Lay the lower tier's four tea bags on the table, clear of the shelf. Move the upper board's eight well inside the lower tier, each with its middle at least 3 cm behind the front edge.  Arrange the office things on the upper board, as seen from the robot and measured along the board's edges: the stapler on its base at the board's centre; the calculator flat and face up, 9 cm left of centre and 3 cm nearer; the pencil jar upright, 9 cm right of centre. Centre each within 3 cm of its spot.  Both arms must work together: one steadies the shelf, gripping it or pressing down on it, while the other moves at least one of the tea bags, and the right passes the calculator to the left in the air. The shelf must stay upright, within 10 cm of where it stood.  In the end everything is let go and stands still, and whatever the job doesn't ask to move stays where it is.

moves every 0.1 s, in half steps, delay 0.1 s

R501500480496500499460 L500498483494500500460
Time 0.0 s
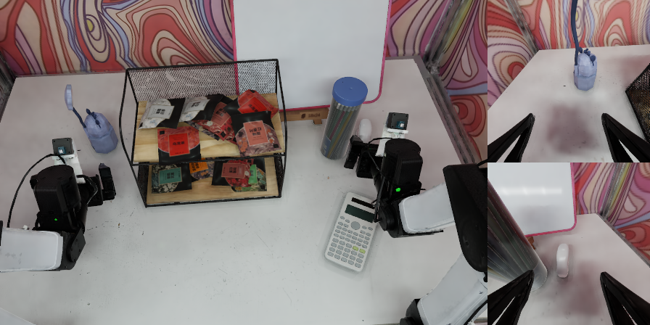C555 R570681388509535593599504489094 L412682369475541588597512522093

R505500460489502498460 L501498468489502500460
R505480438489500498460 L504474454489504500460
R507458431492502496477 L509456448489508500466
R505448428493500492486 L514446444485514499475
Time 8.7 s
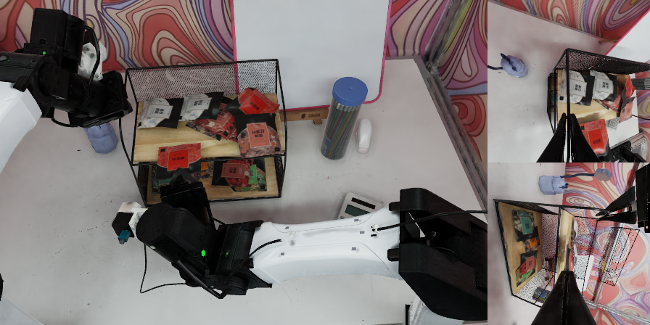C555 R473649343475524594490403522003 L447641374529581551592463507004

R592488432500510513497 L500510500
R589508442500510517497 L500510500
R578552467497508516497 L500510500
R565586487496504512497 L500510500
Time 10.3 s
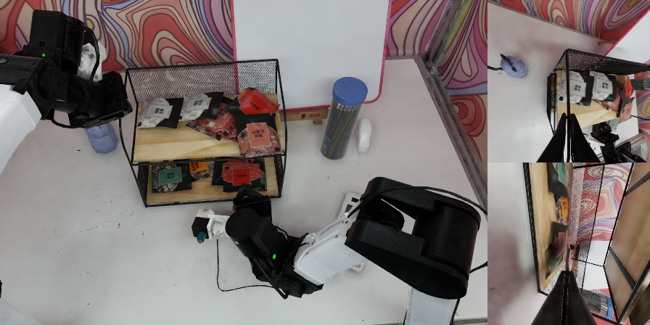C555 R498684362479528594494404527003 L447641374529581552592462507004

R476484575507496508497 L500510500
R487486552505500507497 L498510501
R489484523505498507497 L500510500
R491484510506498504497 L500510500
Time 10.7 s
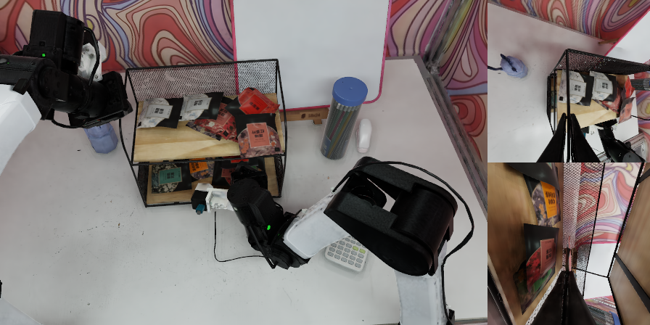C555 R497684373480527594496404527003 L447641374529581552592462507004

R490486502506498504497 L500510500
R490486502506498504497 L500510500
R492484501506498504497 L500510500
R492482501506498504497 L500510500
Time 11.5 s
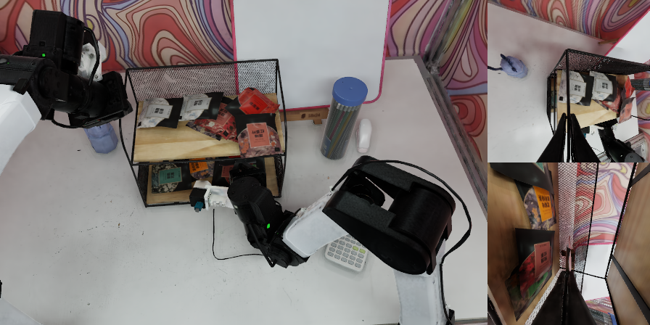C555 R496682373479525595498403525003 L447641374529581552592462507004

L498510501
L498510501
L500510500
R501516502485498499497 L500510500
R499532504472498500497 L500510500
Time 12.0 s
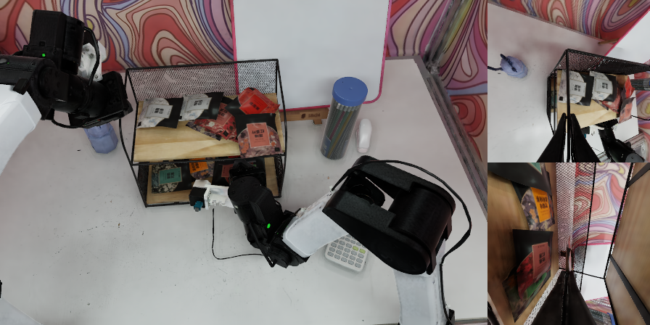C555 R495682373478525594498403525003 L447641374529581552592462507004

R502546506460498500497 L500510500
R512550509452500498497 L500510500
R517542505459502498497 L500510500
R515528501468502499497 L498510501
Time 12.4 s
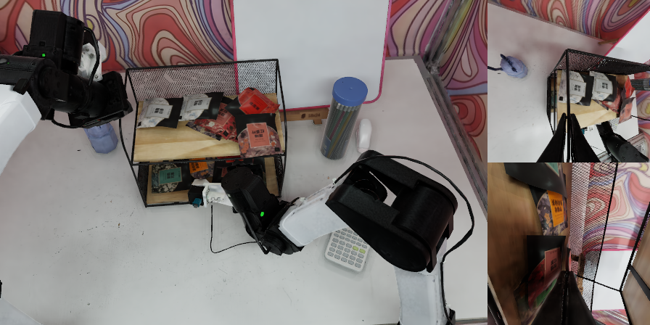C555 R494688375477539589497408539003 L447641374529580552592462507004

R518520491477504496497 L497510499
R522520485483506494497 L499510498
R525520470481504494497 L499510498
R528522454476504494497 L499510498
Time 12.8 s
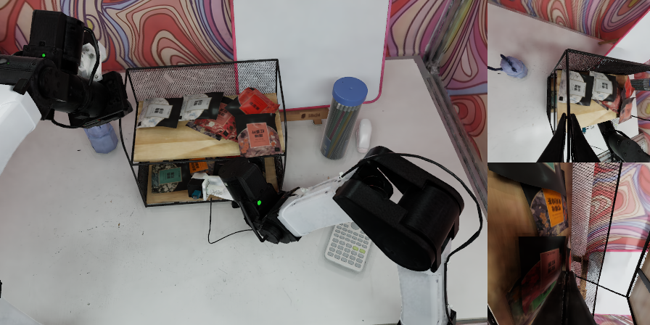C555 R494687376478544587498411545003 L447641374529580552592462507004

R527522441474504493497 L499510498
R527522435474504493497 L499510498
R525522429474502493497 L499510498
R525520429474502493497 L499510498
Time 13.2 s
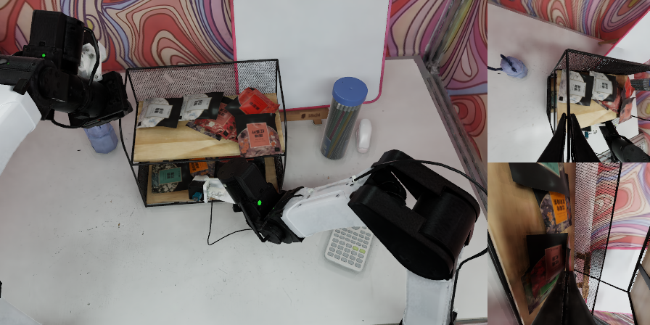C555 R495686371478550584499414551003 L447641374529580552592462507004

R528520430473502491497 L499510498
R527522433473502491497 L499510498
R528522437476502492497 L499510498
R527522441478502491497 L499510498
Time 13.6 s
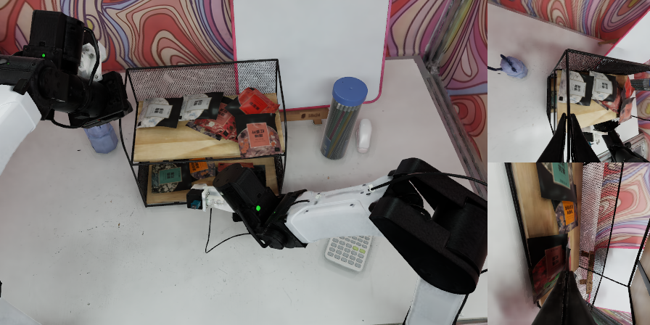C555 R495685364478556580499418557003 L447641374529580552592462507004

R523514459488502490497 L499510498
R521508477498500488497 L499510498
R520498486514502491497 L499510498
R519486489527502492497 L499510498
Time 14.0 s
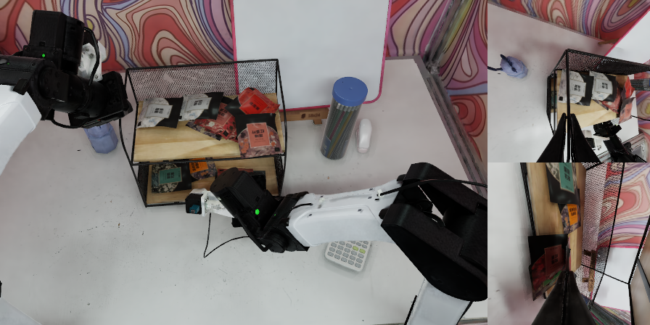C555 R495684362479556580498418558003 L447641374529580552592462507004

R517472489543502495497 L497510499
R511458496552502498497 L499510498
R486454509546498502497 L499510498
R459458521539494507497 L499510498
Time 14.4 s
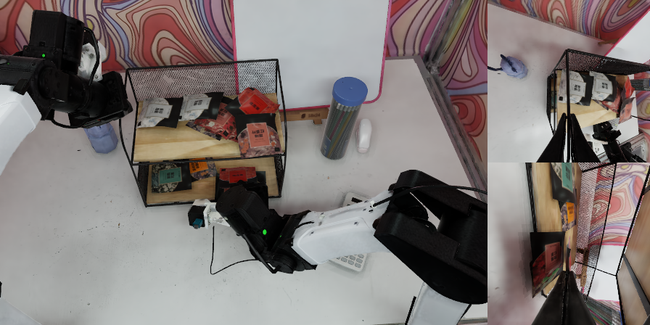C555 R496682360477541588495409541003 L447641374529580552592462507004

R435476532525490506497 L499510498
R418486538518488504497 L499510498
R410486544517486505497 L499510498
R409490542514486503497 L499510498
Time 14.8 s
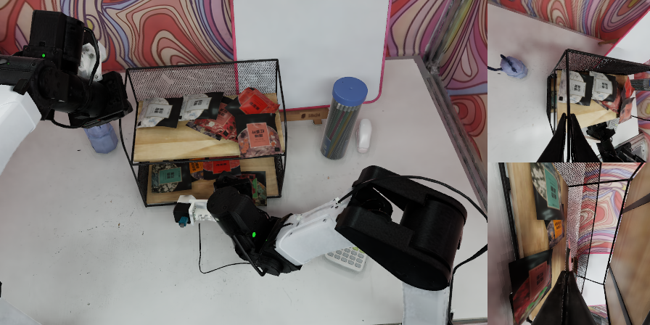C555 R484681366472531591495405530003 L447641374529580552592462507004

R414498540511486502497 L499510498
R418504538510486498497 L499510498
R443506530506492500497 L499510498
R470508522 L499510498
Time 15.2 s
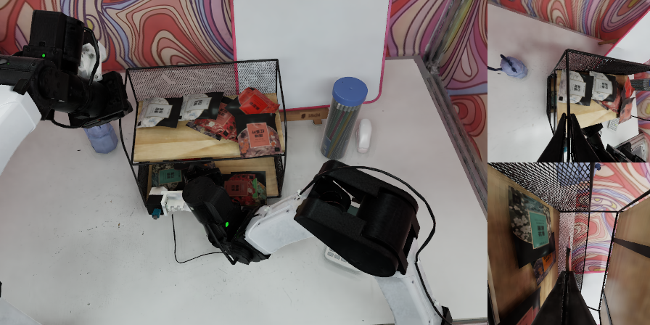C555 R470682372465525590494403525003 L447641374529580552592462507004

R492506514 L499510498
R501504508 L499510498
R502502506 L499510498
R501504504 L499510498
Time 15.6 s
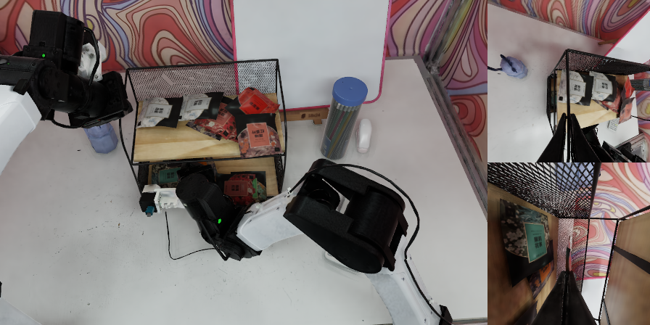C555 R468682373464525590494403524003 L447641374529580552592462507004

R501504504 L499510498
R501504504 L499510498
R503504503 L499510498
R503502503 L499510498
L499510498
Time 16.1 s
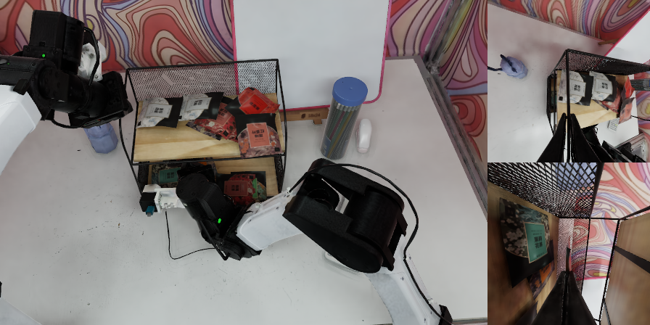C555 R469683373465525590494403524003 L447641374529580552592462507004

L499510498
L499510498
L499510498
R498518501487500498497 L499510498
R498536501471498496497 L499510498
R499550504459500494497 L499510498
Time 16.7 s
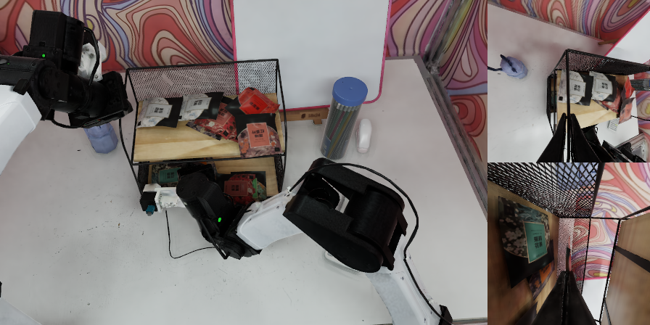C555 R468683374464528589493404527003 L447641374529580552592462507004

R505560507452502490497 L499510498
R508552504458502490497 L499510498
R508544497467502491497 L499510498
R513536489478504491497 L499510498
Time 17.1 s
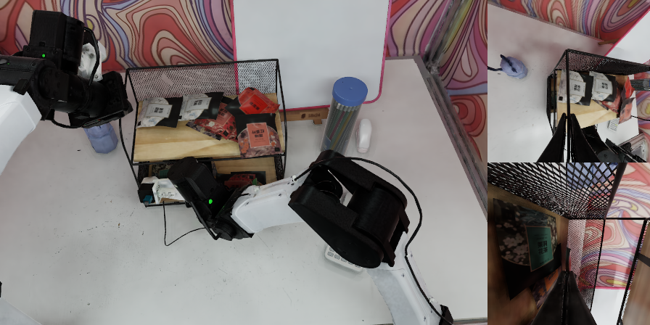C555 R467687377466543583492410543003 L447641374529580552592462507004

R516528486485504493497 L499510498
R518524468484506491497 L499510498
R520524450481506490497 L499510498
R523522436477504489497 L499510498
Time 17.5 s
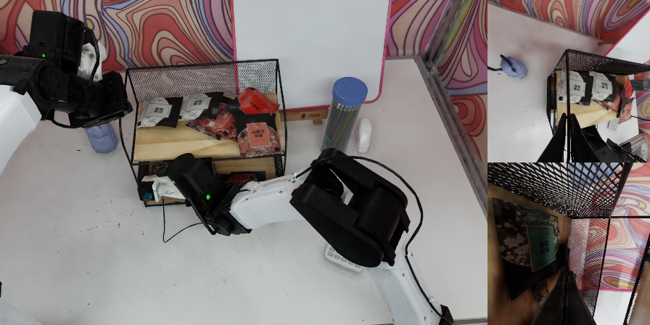C555 R467687377467545583493411545003 L447641374529580552592462507004

R526522425474504486497 L499510498
R525522418474502486497 L499510498
R525522418474502486498 L499510498
R528520419474500486498 L499510498
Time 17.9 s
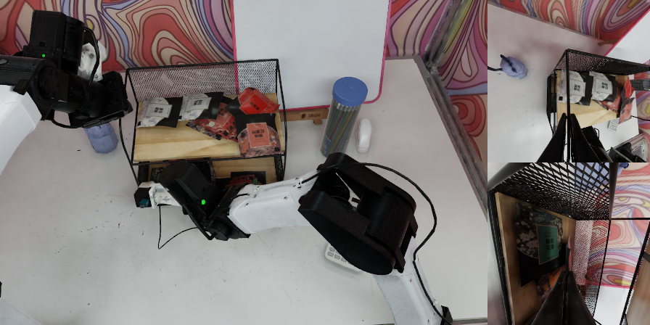C555 R467686370468550581493414550003 L447641374529580552592462507004

R528520419474500488498 L499510498
R529520423474500488498 L499510498
R527520428476500487498 L499510498
R522514449485500488498 L499510498
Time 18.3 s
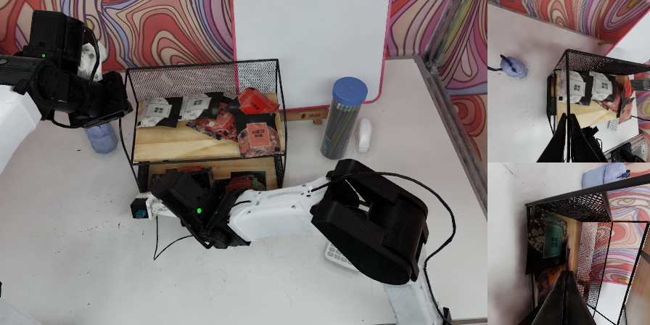C555 R468685361469556577491418556003 L447641374529580552592462507004

R519506470497498491498 L499510498
R517490481512498493498 L499510498
R515476484525498499498 L499510498
R521458482539500503498 L499510498
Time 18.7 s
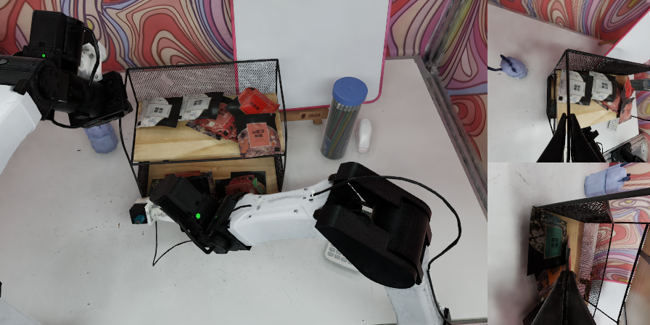C555 R468686359468554578490416554003 L447641374529580552592462507004

R524440485551504507498 L499510498
R539436490548508510498 L499510498
R552432498543510512498 L499510498
R576436498533512514497 L499510498
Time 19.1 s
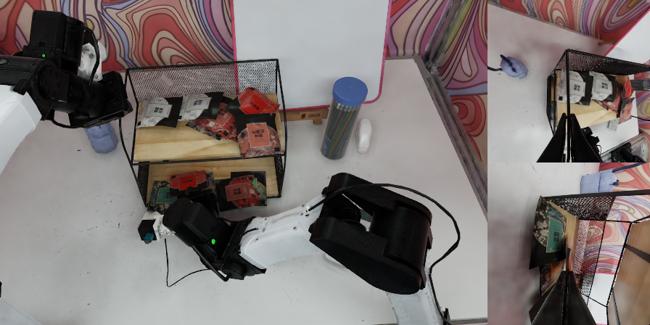C555 R473686357468539587488408537003 L447641374529580552592462507004

R592442494526512514497 L499510498
R579458488517510511497 L499510498
R560474489510506509497 L499510498
R533478497507506508497 L499508498
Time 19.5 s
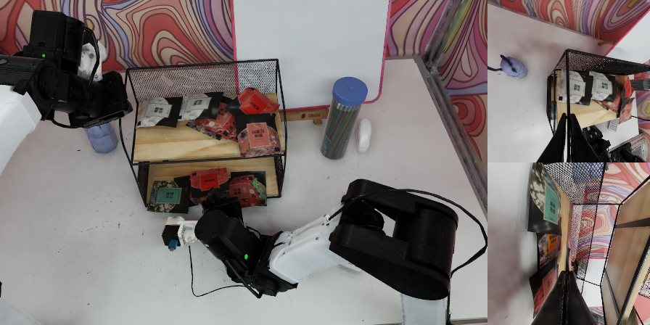C555 R484683354469531590492405530003 L447641374529580552592462507004

R521480499504504505497 L499508498
R513476502504504505497 L499508498
R513478500503504503497 L499508498
R513480500503504503497 L499508498
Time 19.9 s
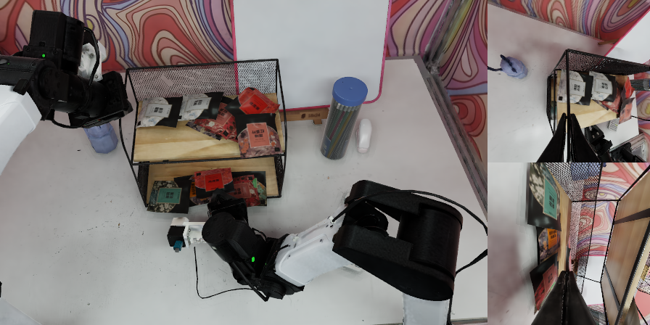C555 R485683354469530590493405529003 L447641374529580552592462507004

R513480500503504503497 L499508498
R513482500 L499508498
R510492498 L499508498
R506500500 L499508498
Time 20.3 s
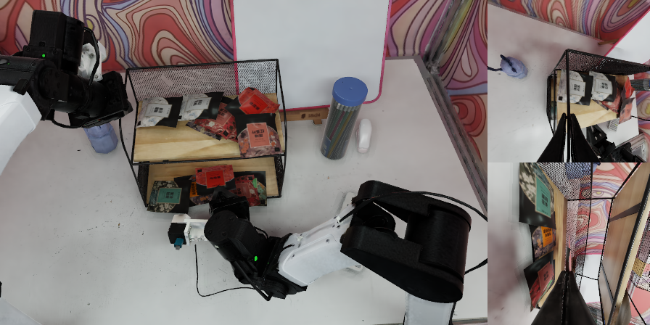C555 R486679354470528591495404528003 L447641374529580552592462507004

R504504499 L499508498
R502504499 L499508498
L499508498
L499508498
L499508498
L499508498
R496504472501502497497 L499508498
R493504445503504497497 L499508498
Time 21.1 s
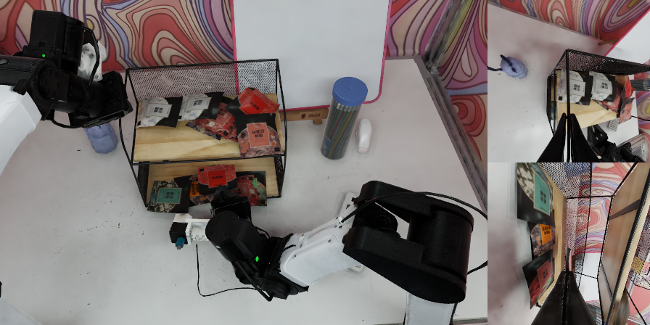C555 R487680354471528591495404528003 L447641374529580552592462507004

R475502409504500494497 L499508498
R460500385506494493497 L499508498
R447496419508490497497 L499508498
R439488461507488502497 L499508498
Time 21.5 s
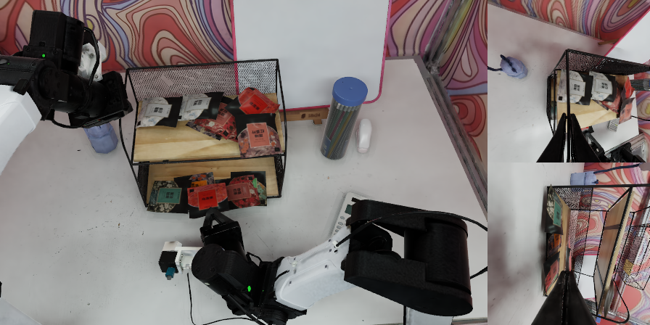C555 R480680337465526590489403524003 L447641374529580552592462507004

R446490522506492504497 L499508498
R457498556505496502497 L499508498
R467506574 L499508498
R467508578 L499508498
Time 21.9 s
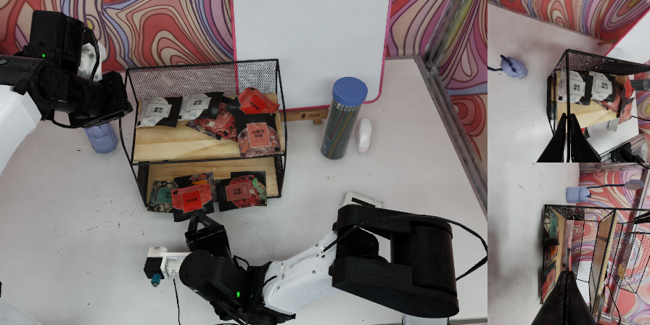C555 R476679344466523591490403521003 L447641374529580552592462507004

R463508573501492502497 L499508498
R460508570501490502497 L499508498
R460514570502490499497 L499508498
R460516572501490497497 L499508498
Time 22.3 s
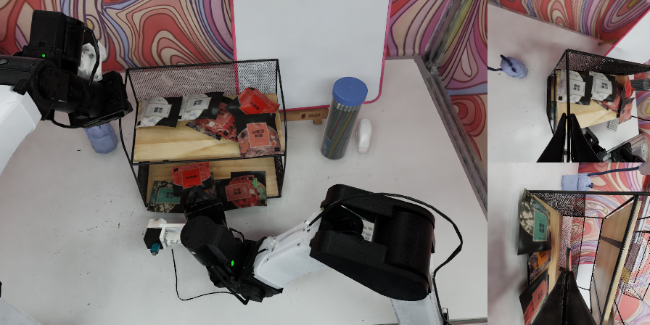C555 R474679355466522591491403520003 L447641374529580552592462507004

R464524571497490497497 L499508498
R466530570494490496497 L499508498
R470538564486492497497 L499508498
R470548558477494496497 L499508498
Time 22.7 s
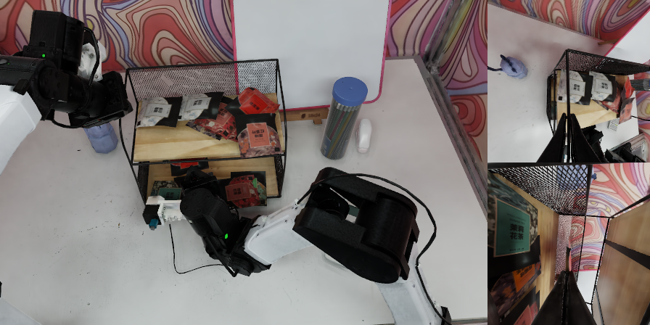C555 R471680369466523591491403521003 L447641375529580552592462507004

R477556541464494490497 L499508498
R482562526452496486497 L499508498
R486556514458496484497 L499508498
R490546508467498485497 L499508498
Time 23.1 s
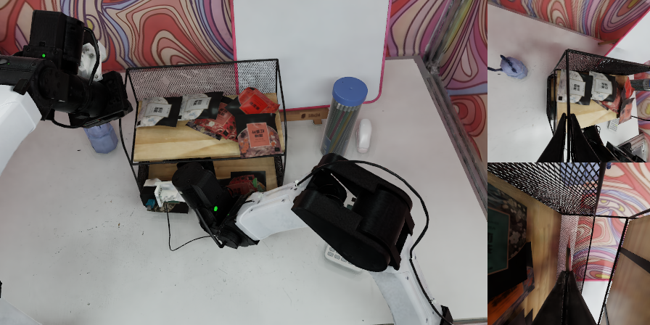C555 R469683376468537587487407535003 L447641375529580552592462507004

R494536502479498490497 L499508496
R493532498485498495497 L499508496
R492528496489498498497 L499508496
R491524499491498499497 L499508496
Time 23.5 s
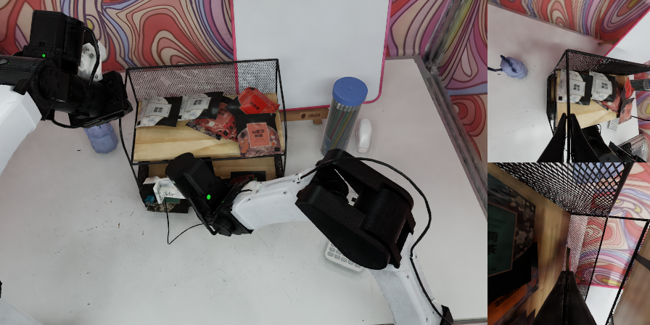C555 R469686376469544584483410541003 L447641375529580552592462507004

R489520500492498501497 L499508496
R489516500494498502497 L499508496
R492516501 L499508496
R496516499 L499508496
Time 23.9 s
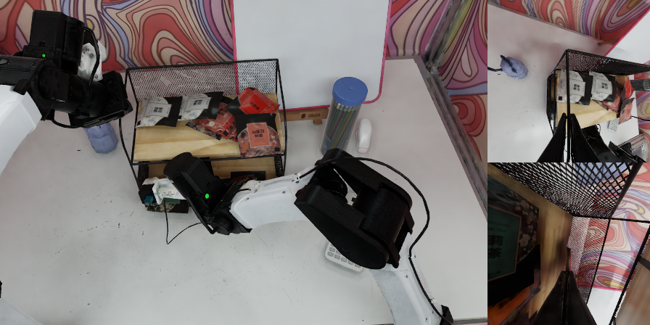C555 R468687376468545583483411542003 L447641375529580552592462507004

R498510501 L499508496
R500508500 L499508496
R502508499 L499508496
R504508499 L499508496
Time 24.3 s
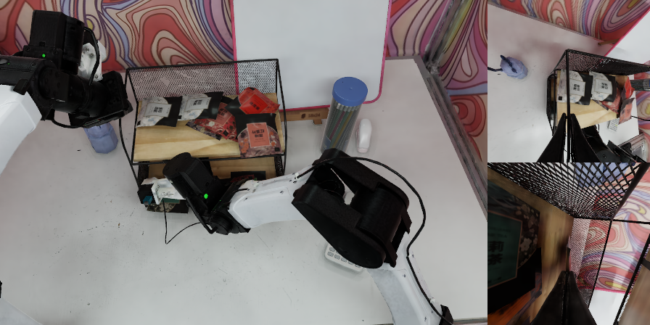C555 R468687376468546583484411543003 L447641375529580552592462507004

R504508499 L499508496
R504508499 L499508496
R504506499 L499508496
R504506499 L499508496
R504506499 L499508496
R504506499 L499508496
R504506499 L499508496
R504506499 L499508496
R504506499 L499508496
R502506499 L499508496
R502506499 L499508496
R501506497 L499508496
R501506497 L499508496
R510480481513502502521 L499508496
R517454466526504507521 L499508496
R527440445538510516516 L499508496
R515400437550514533500 L499508496
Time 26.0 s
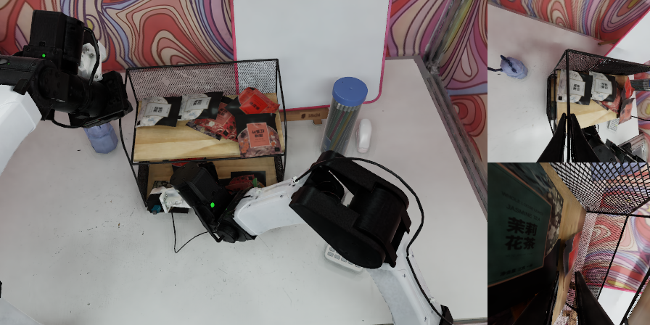C555 R473692372471544585480410539023 L447641375529580552592462507004

R501402416539522526500 L499508496
R492408407526532518500 L499508496
R473412408516540515500 L499508496
R466420412511546517500 L499508496
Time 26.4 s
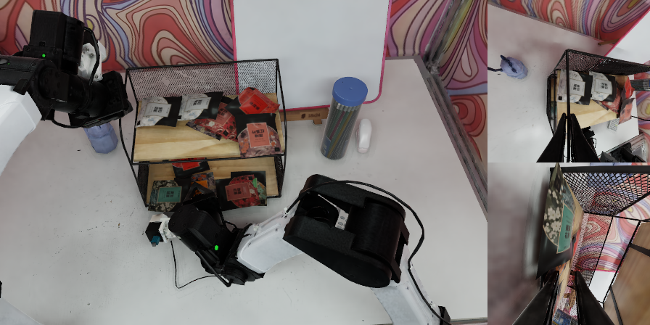C555 R472690356477535591481407530023 L447641375529580552592462507004

R457444435509546518500 L499508496
R459484451505544515500 L499508496
R470530471502540506500 L499508496
R476546481501534502500 L499508496
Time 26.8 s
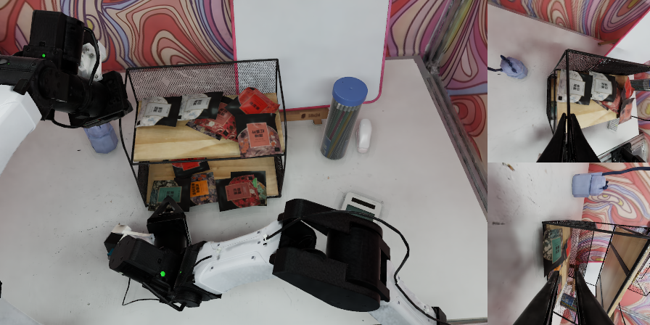C555 R460688347490533594493406532023 L447641375529580552592462507004

R482530498503524503500 L499508496
R482508509505514509500 L499508496
R488484509506508511500 L499508496
R489476506507506512500 L499508496
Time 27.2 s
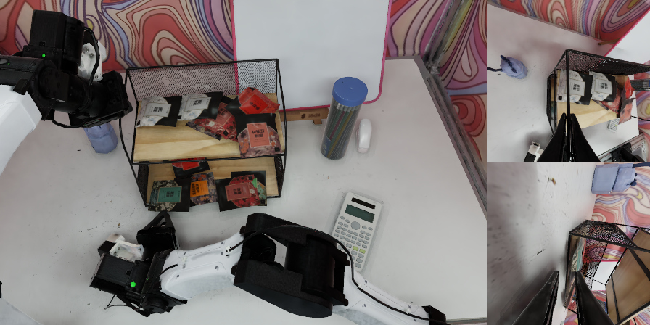C555 R458696347498535594493406535023 L447641375529580552592462507004

R490476502506504511500 L499508496
R490476502506504511500 L499508496
R490476502506504511500 L499508496
R490476502506504511500 L499508496
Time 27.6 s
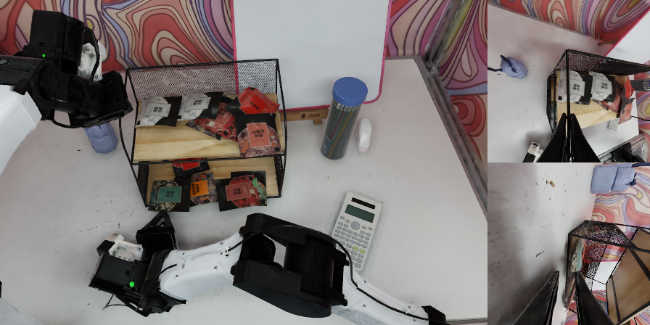C555 R457696347498535594493406535023 L447641375529580552592462507004

R492476501507504508500 L499508496
R494478502507504506500 L499508496
R496482501506502504500 L499508496
R500488500 L499508496
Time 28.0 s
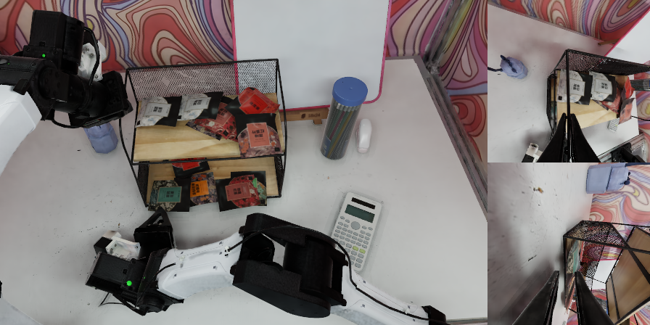C555 R456694348498533594497406533023 L447641375529580552592462507004

R500494500 L499508496
R500496500 L499508496
L499508496
L499508496
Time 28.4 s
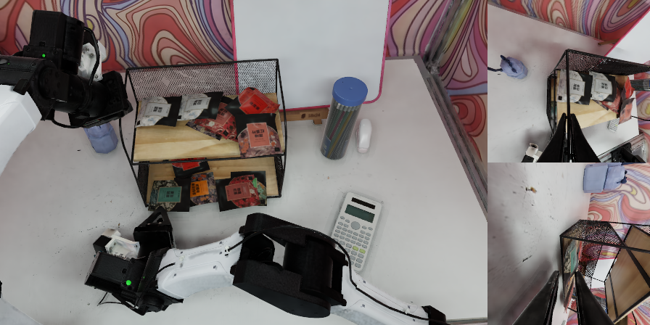C555 R456693348498532595498405532023 L447641375529580552592462507004

L499508496
L499508496
L499508496
L499508496
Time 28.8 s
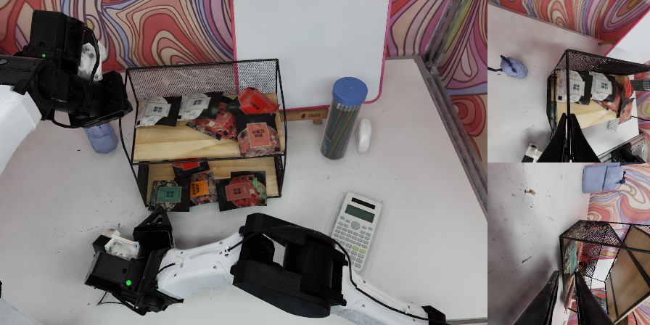C555 R456694348498532595498405532023 L447641375529580552592462507004

L499508496
R499496498 L499508496
R499496498 L499508496
R495496510498498501523 L499508496
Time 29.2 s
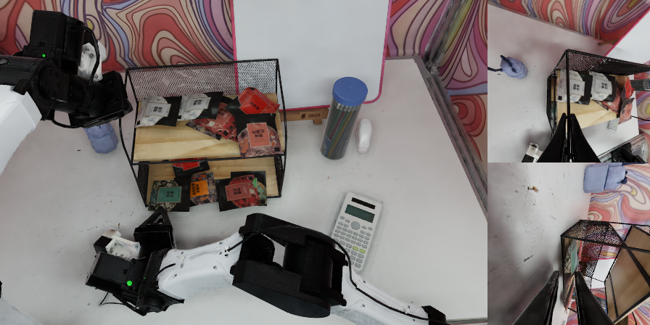C555 R457694348498532595497405532023 L447641375529580552592462507004

R493498522498498501523 L499508496
R491500527498498501512 L499508496
R492502531 L499508496
R492502531 L499508496
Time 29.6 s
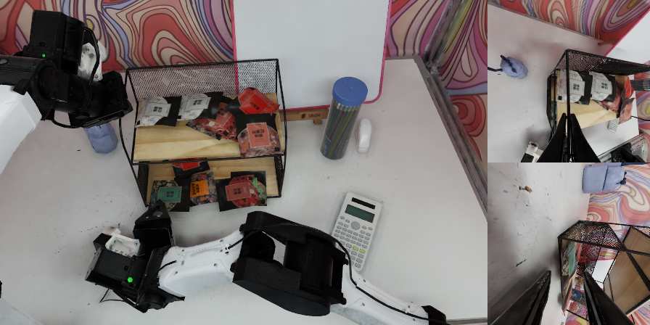C555 R457693351499531595497405531045 L447641375529580552592462507004

R489504528497496503500 L499508496
R488506526497494503500 L499508496
R486506526497494503500 L499508496
R494510524496498501500 L499508496
